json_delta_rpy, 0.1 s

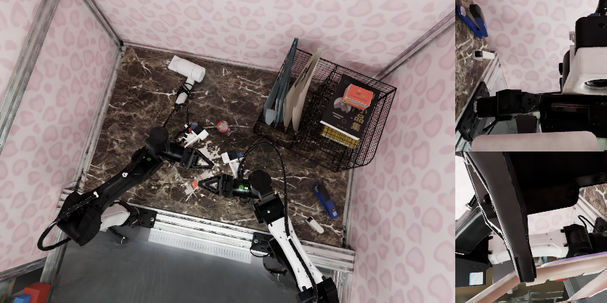R 177 2 279, -10 99 -13, 3 -13 -99, 96. L 244 9 242, -15 -99 -8, -15 -6 99, 78. Camera 159 -73 1068, 17 4 -98, 20 -98 0

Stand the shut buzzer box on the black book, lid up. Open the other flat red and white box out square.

{"right": {"position": {"x": -2.3, "y": -3.3, "z": -5.1}, "rotation": {"roll": 0.8, "pitch": -0.7, "yaw": 0.1}}, "left": {"position": {"x": 0.2, "y": -0.1, "z": -0.9}, "grip": 0.69}}
